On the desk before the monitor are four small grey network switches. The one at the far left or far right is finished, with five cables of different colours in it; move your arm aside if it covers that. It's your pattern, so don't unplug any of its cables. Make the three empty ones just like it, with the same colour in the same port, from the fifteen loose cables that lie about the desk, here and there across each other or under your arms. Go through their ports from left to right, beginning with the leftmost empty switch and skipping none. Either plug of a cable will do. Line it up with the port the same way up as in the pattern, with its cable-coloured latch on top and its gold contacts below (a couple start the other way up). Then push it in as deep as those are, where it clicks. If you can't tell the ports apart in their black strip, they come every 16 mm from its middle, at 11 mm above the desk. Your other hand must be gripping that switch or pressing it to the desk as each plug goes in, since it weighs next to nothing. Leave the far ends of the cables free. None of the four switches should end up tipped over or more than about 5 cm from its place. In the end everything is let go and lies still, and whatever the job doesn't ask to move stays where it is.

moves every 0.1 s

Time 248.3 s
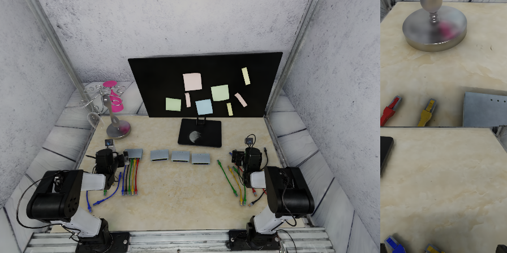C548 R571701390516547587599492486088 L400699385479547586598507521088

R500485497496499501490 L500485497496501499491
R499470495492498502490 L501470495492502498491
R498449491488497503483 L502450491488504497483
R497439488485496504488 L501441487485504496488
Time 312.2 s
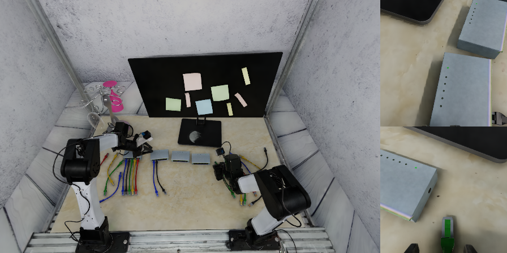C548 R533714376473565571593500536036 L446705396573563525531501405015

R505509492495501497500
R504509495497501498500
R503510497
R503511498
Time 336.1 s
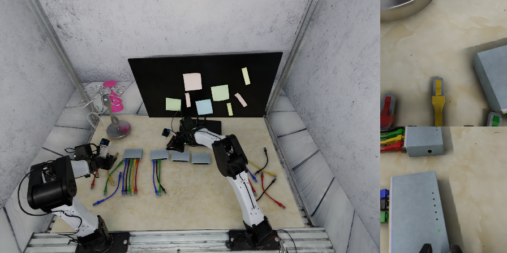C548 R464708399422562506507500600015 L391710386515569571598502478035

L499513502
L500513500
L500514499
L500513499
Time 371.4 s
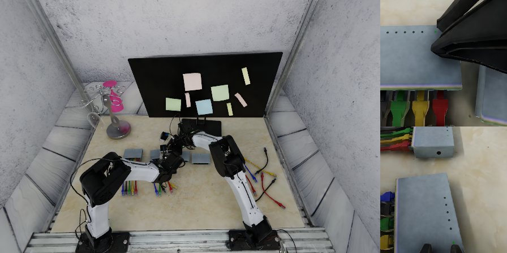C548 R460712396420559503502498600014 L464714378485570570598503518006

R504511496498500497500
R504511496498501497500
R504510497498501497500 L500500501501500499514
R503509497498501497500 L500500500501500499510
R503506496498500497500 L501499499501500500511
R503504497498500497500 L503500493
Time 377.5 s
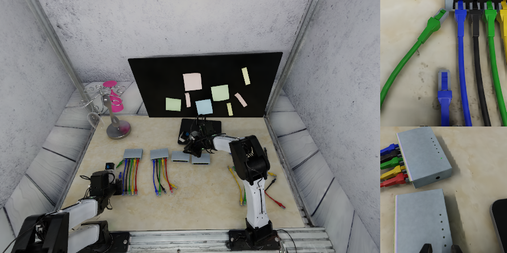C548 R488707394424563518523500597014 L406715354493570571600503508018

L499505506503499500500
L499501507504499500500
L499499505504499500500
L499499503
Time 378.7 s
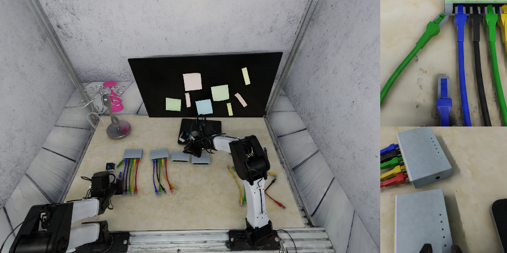C548 R488707394424563518523500597014 L406716355493568573600502508012

L500501499499500500482
L500501499499500500494
L500501499499500500495
L500501499499500500495
L500501499499500500495
L502484499
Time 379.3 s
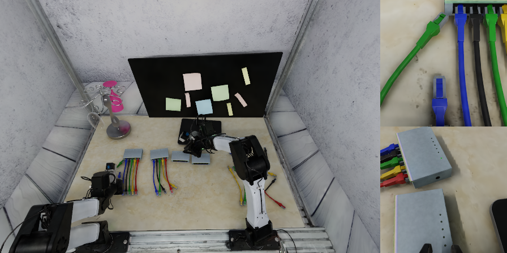C548 R488707394424563518523500597014 L406716355493568573600502508006

L504467498
L509445499
L512435498498501500495
L518440489493501500495
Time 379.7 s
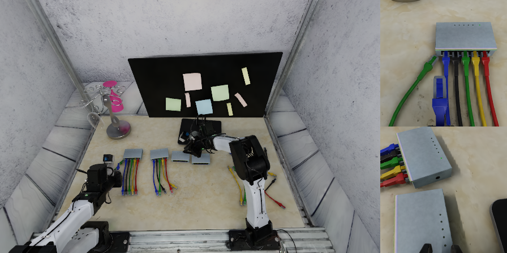C548 R488707394424563518523500597014 L409698358494562578600502506006

L521448482490500500495
L527457479489499501495
L529460479491498501495
L527469482493496502495
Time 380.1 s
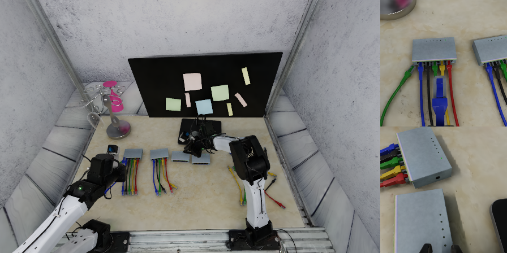C548 R488707394424563518523500597014 L422678354501566575600501498006

L523475485495494502495
L522481487496493502495
L524484489497493502495
L527485491499493501495
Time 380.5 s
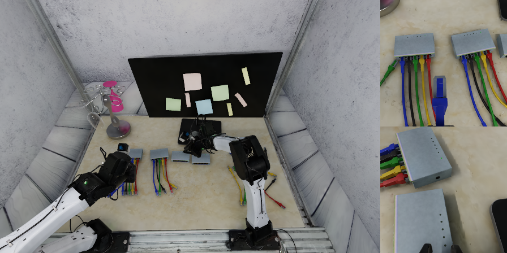C548 R488707394424563518523500597014 L434673350501570571600503496006

L529487492501493500495
L530489493502493500495
L531491494503493499495
L532493496503493499495
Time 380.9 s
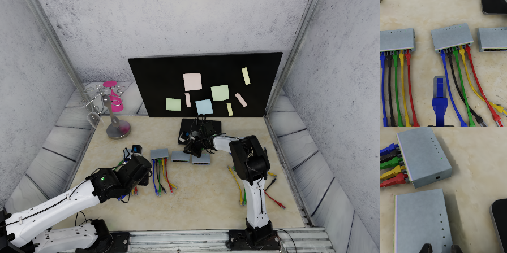C548 R488707394424563518523500597014 L448672346500571570600504496005

L533494497503493499495
L534497499503494499495
L535499500504495499495
L534504502504495499495
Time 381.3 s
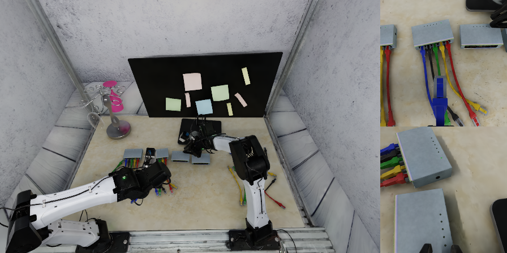C548 R488707394424563518523500597014 L460675344499572570600505497005

L534507504504496499495
L532513508504496498495
L531517511504497497495
L524523516504498497495
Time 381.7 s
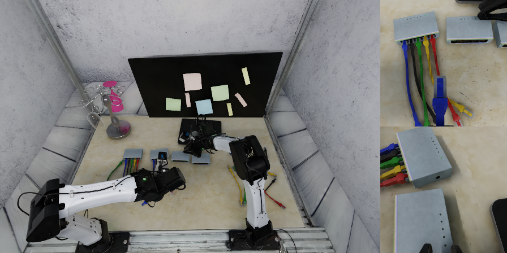C548 R488707394424563518523500597014 L470682345497572569600506498005

L520526519504499497495
L512531521504499497495
L506537522503500499495
L503538524
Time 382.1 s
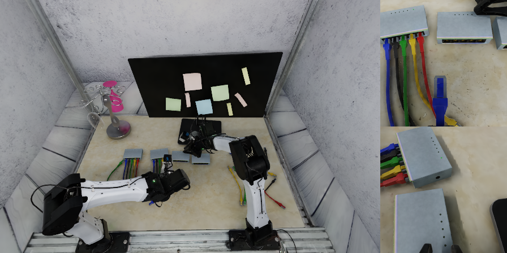C548 R488707394424563518523500597014 L473693350497571570600505499005

L505538524502502499495
L507537524502503498495
L508535524502503498495
L508524519502503498495
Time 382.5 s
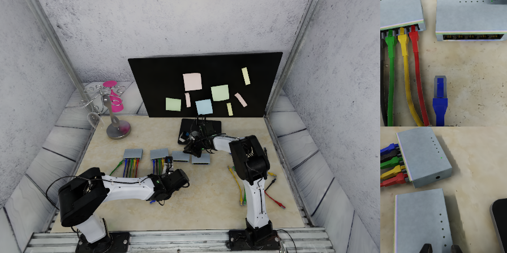C548 R488707394424563518523500597014 L473706356497571570600505499005

L508517520502503498495
L507513520502502498495
L504515521
L503515517
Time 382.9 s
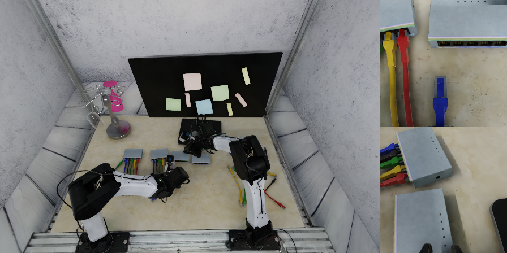C548 R488707394424563518523500597014 L474710360498570571600504499005

L504510516
L505505515
L505502516
L505501516
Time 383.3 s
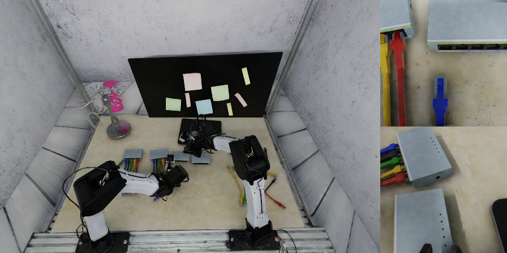C548 R488707394424563518523500597014 L474714364498570571600504498006

L506500516
L505501515
L505501513
L504500510
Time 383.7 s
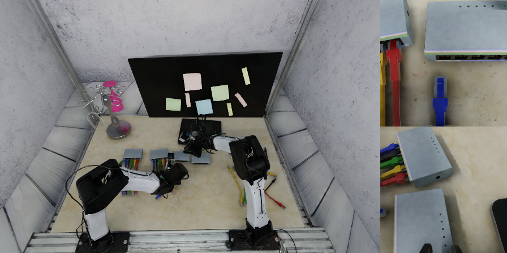C548 R488707394424563518523500597014 L474714366499570571600504498006

L504499508
L504499507
L503499507
L503499507
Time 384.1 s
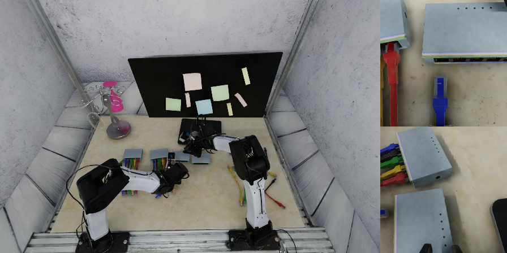C548 R488707394424563517523500597014 L474714367499570571600504498006

L502499506
L502499503
hold
hold
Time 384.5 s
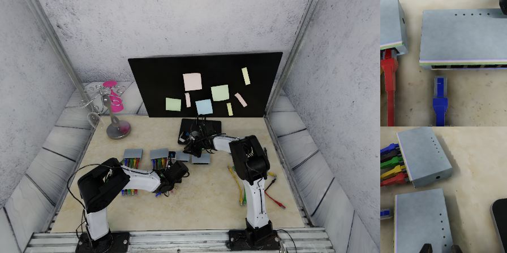C548 R488707394424563517523500597014 L475714368500570572600503497006

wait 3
R490502500 L500500500
R480503501 L500500501501499499495
R473505502
R467503505
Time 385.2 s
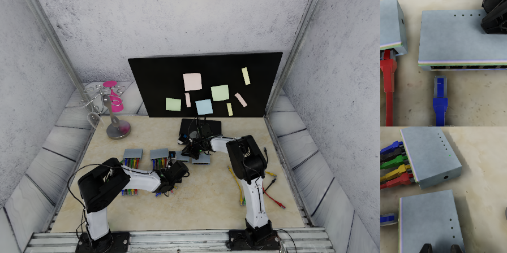C548 R484711391424564514521504598014 L475714369500570572600503497006

R475497510505502501500
R481497514506503501500
R485502513505503500500
R486504513505503500500
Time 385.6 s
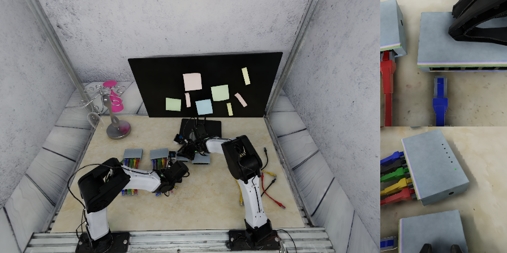C548 R479712392423562514521503598014 L476714369500569572600503497006

R488506508504503499500 L498500501
R492509504503503499500 L498500502
R495511500502502498500 L498500503
R498513498502502498500 L498500504
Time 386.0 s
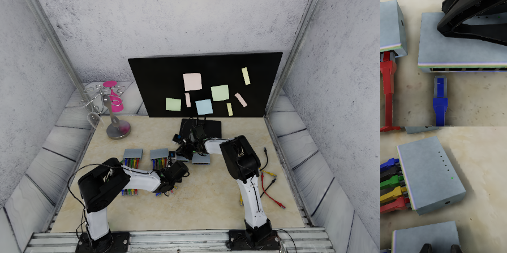C548 R476712393422560517522501598014 L475714369500569572600503498006

R500515496501502497500 L499500505
R500515496500502497500 L500500504
R501515495499502496500 L501499503
R501515495498502495500 L502498503
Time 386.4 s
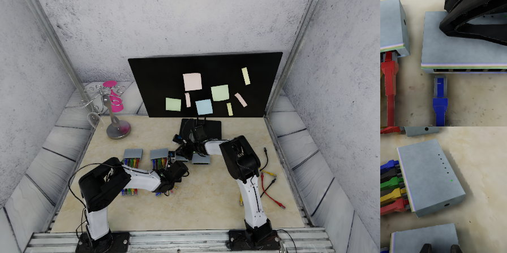C548 R476712393421558518521499598014 L475714369499569572600503498006

R501515495498502495500 L502497503
R501515495498502495500 L502497503
R501515495498502495500 L501498502
R501514495498502495500
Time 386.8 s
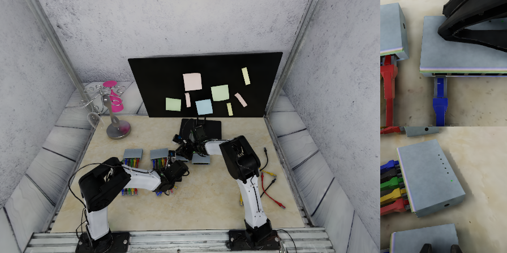C548 R476712393421558518521499598014 L475714370499569572600502499006

R501514494497502495500
R501514494497502495500 L500500502
R501514494497502495500 L500500503
R501514494498502495500 L501500503
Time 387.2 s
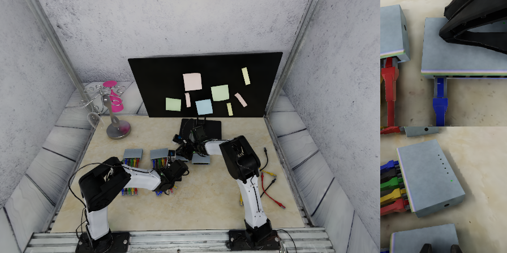C548 R476712393421558518522499598014 L475714371499569572600503499006

R501514494498502495500 L501500502
R501514494498502495500
R501514494497501495500
R501514494497501495500
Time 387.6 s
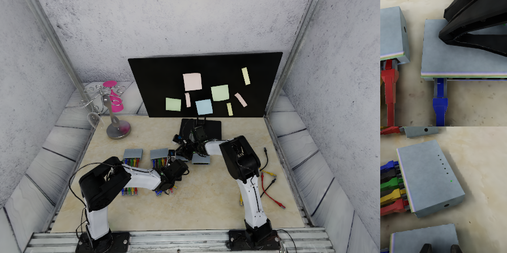C548 R476712393420558518522499598014 L475714371499569572600503498006

R501514494497501495500
R501513495498501495500
R501513495498501495500
R501513495498501495500
R501514494497501495500
R501514494497501495500
R501514494497501495500
R501513495498501495500
R501514495498501495500 L500500500
R501513495498501495500 L500500501
R501514494497501495500 L500500503
R501514494497501495500 L500499504
R501514494497501495500 L500499505
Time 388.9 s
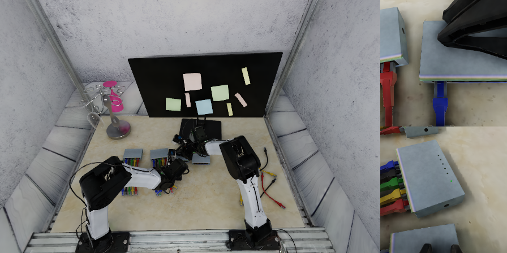C548 R476712393420558518522499598014 L475714372500569572600503498006

R501513495497501495500 L500499506
R501513495498501495500 L500499507
R501513495498501495500 L500499507
R501513495498501495500 L500499506
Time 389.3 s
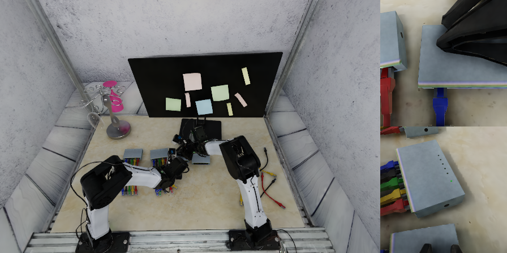C548 R476712393421558519522499598014 L475714373500569572600503498006

R501513495498501495500 L500499504
R501513495497501495500 L500499502
R501513495497501495500 L500499502
R501513495498501495500 L500499503
R501513495498501495500 L500499502
R501513495498501495500 L500499502
R501513495497501495500 L500499502
R501513494497501495500 L500499502
R501513495498501495500 L500499502
R501513495498501495500 L500499502
R501513495497501495500 L500499502
R501513494497501495500
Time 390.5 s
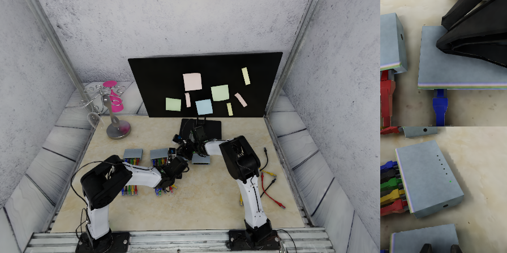C548 R476712394421558519522498598014 L475714374500570572600503498006

R501513494497501495500
R501513494497501495500
R501512494497501495500 L500500500501500500514
R501510495497501495500 L500500500501500500510
R501508495497501495500 L500499499501500500511
R501506495497501495500 L499500494
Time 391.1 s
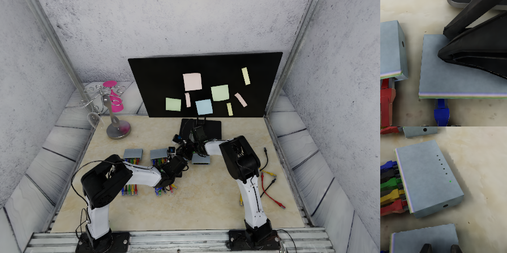C548 R476712394421558519522498597014 L475713376500568573600501499017

R500486497497501495500 L499489491
R500466500497501496500 L499477489499501502500
R508455500498505496500 L498469492499506503500
R517444501500509499500 L498463495500511502500
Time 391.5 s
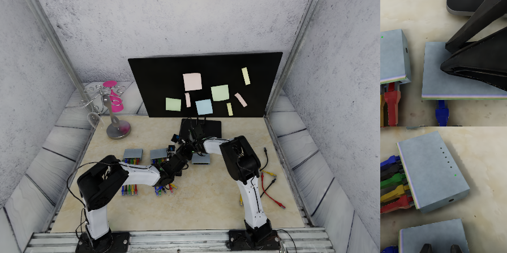C548 R477711391426565517525503597014 L475708376501568574600501497018

R527438506503513501500 L498470498500519502500
R533438509506515503500 L497480499499525503500
R539447512506516503500 L498491499498529503500
R544455513506517503500 L501496497498532503500
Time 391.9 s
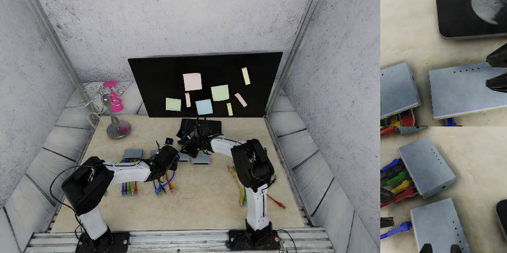C548 R487701390431567525537503593014 L473701381514567573598502480018

R544460512506516503500 L505497498499535502500
R544460512507516504500 L507495498500536501500
R543460512508515504500 L509495499501536499500
R543461512508515504500 L510496498501537499500
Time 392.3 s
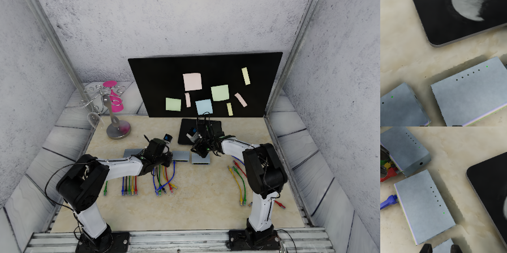C548 R499699391436569533550504587014 L470701386529567568591503458018

R544462513509515503506 L512497498501537498500
R544464512509515503506 L513499498500538498500
R544466512509515503507 L515501499500538498500
R545467511509515503500 L514504496499538498500
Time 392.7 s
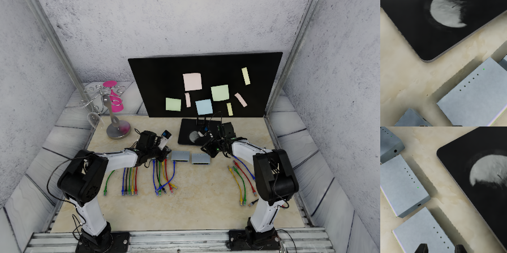C548 R515697391443570543564504577022 L470699393550565557572504431018

R545468512509515503505 L513507493498537498495
R545468512510515502500 L511510490497537498495
R545468512510514502505 L511512488496537498495
R545469511510514502500 L510512486495537498500
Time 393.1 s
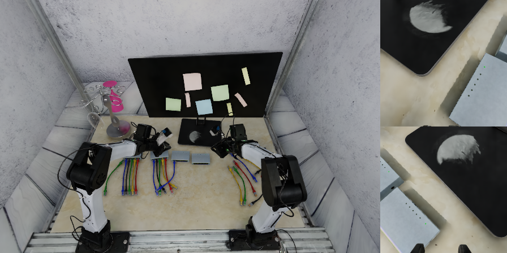C548 R530696392451571551575504566028 L470701399565564542549506413012

R546470511510514501505 L509513484495537498500
R546472510510514501500 L508514481494537497500
R545473510510514501505 L508512476493528497500
R546474510510514501500 L508508470492520497500
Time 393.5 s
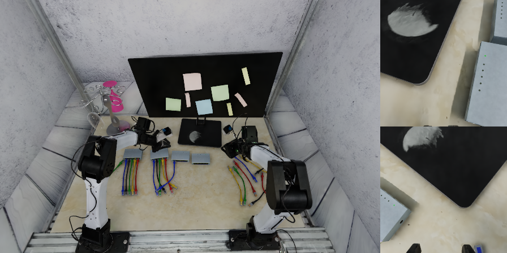C548 R544696392460572557584504554033 L470705402573564524524509403012

R546474511510515500500 L509504467491512497500
R547473511511515500500 L509500472492509497500
R547474511511514499500 L509499477492506496500
R548474512512514499500 L509499479492505496500
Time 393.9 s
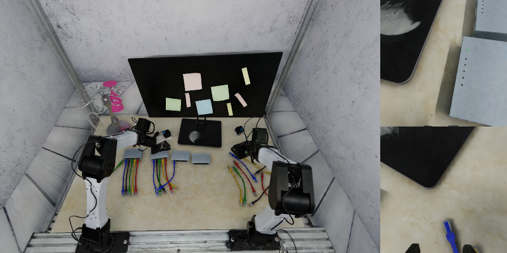C548 R558698392469573561591504541034 L470706399575564518519506402012

R548476513512514498500 L508499483493504497500
R548477513512514498500 L505499487495503498500
R548480513511514498500 L504499491497502499500
R548483513511514498500 L503499495
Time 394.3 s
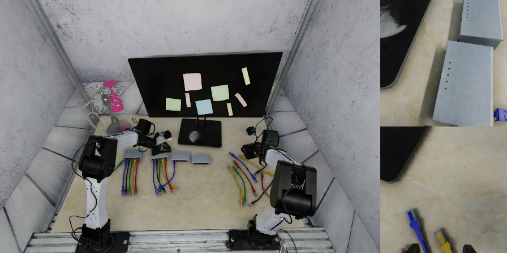C548 R572699392479573566596503527034 L472705395577563513516500401012

R548488512510515498500 L501500498
R548493512509515497500
R548495512509515497500
R548495513510514497500
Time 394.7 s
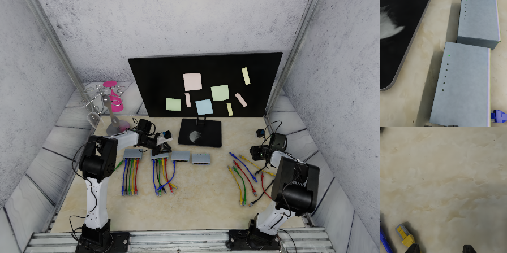C548 R585704392490574567599503512034 L472705395577563512515500401012

R537489513510510497500
R533489514510510496500
R530487514510509496500 L500499502
R531489514510509496500 L500498502
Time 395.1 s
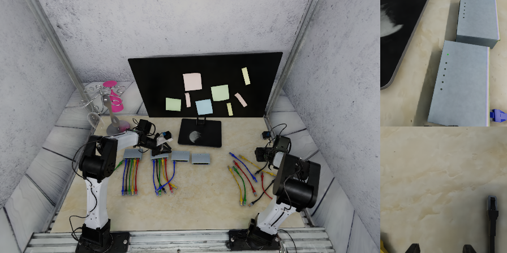C548 R592708392496574567600502503034 L472706395577563512515499401012

R527488512510507496500 L500498502
R525487512510507496500 L500498502
R522485513510506496500 L500498502
R522484513510506496500 L500498502
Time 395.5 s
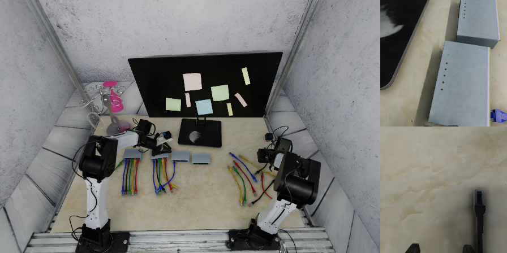C548 R596711392500574567600502498034 L472706395577563512515500401012

R521484512510505496500 L500499502
R521484512510505496500 L500499501
R520484512509505496500 L500499501
R520484512509505497500
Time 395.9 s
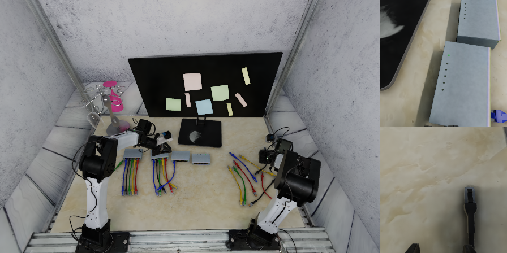C548 R599713392503574567600501494034 L472706395577563512515500401012

R518483512509504497500
R517480512510503496500
R515478513510502496500
R513478512510502496500
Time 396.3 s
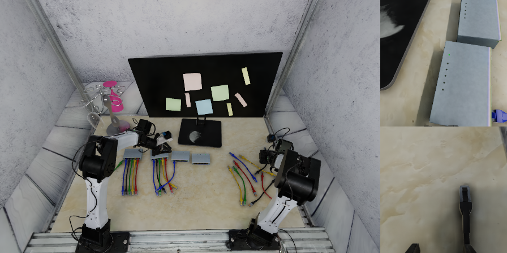C548 R600714392504574568600501492034 L472706395577563512516500401012

R513478512509502496500
R513478512509502497500
R511480511508501497500
R508482509507500497500
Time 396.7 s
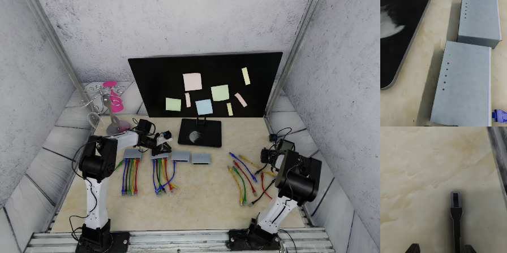C548 R602712393506572570600500491034 L472706395577563513516501401012

R504484508505500498500
R502487507504499499500
R501489505503499499500
R500491504
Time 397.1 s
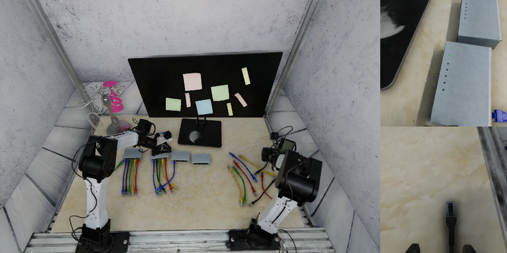C548 R604709395508569572600499490034 L472705395577563513516501401012

R499495501
R499499501
hold
R499502499
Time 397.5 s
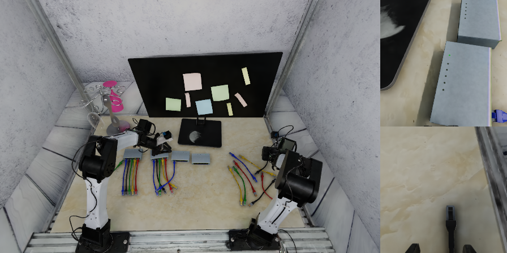C548 R604708395508568573600499491034 L472705395577563513516501401012

R499502499
R499502499
R499502499
R499502499
R499502499
R500502499
R500502499
R502510501
R505517502
R507522503
R507523504
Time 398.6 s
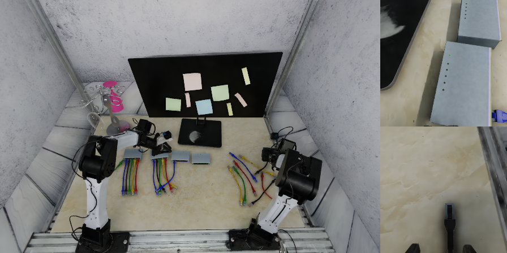C548 R604712395507569572600500491034 L472705395577563513516501401012

R506518505
R505512506
R505511506
R505512505
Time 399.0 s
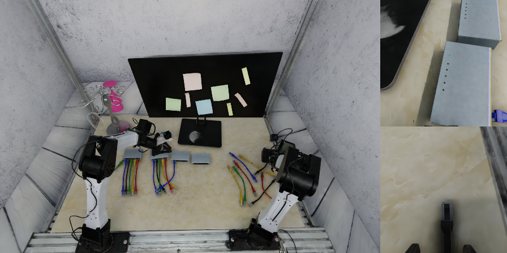C548 R605715396507569572600500491034 L472705395577563513516501401012

R505513504
R504514504
R504511504
R503508503
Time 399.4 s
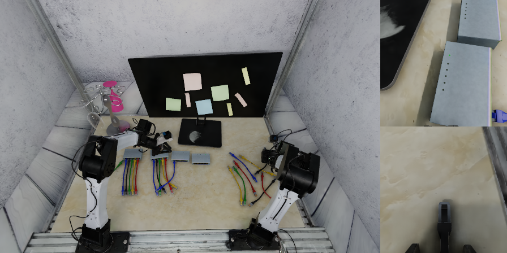C548 R606717397507569572600500491034 L472705395577563513516501401012

R502506502
R502505502
R502506501
R501506501
